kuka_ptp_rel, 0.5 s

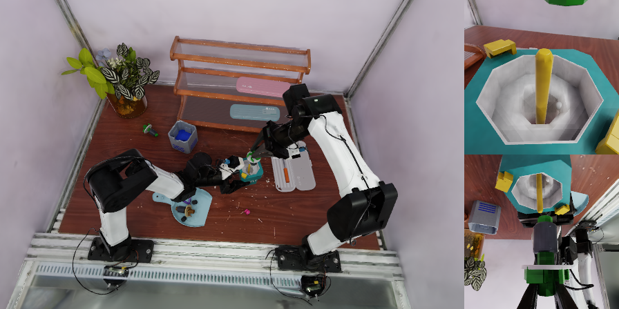R joints 19 90 91 -82 -41 105, 252 -108 249, -8 67 -74, -99 -10 2, 14. L joints -47 109 39 52 25 8, 255 -85 85, 26 -92 -29, -96 -27 0, 58. Camera -135 -40 883, 51 0 -86, 4 -100 2

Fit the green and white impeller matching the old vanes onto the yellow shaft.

R: PTP_REL {A1 -0.08, A2 0.01, A3 -0.30, A4 0.48, A5 -0.44, A6 0.14}
R: GRIP(0.0)
L: PTP_REL {A1 -0.08, A2 -0.39, A3 0.85, A4 -1.05, A5 -0.02, A6 -0.03}
L: GRIP(17.6)
